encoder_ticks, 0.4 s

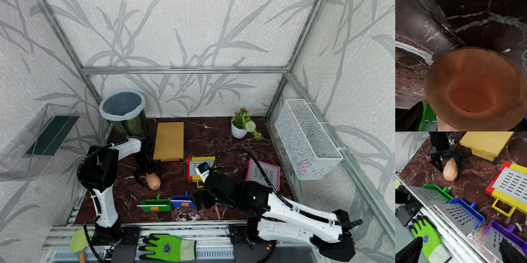R joints 68 52 55 -50 8 34, 123 -71 235, 39 57 -73, 58 -76 -29, 91. L joints -14 115 74 -68 18 -44, 257 187 33, -38 -21 -90, 54 -84 -3, 90. Camera -116 -58 893, 64 -1 -77, -1 -100 0
2819,2639,2673,1479,2143,2430,91,1888,3356,2890,1276,2250,1548,90

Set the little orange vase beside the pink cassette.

2829,2580,2626,1486,2129,2434,91,1877,3348,2878,1304,2250,1547,91
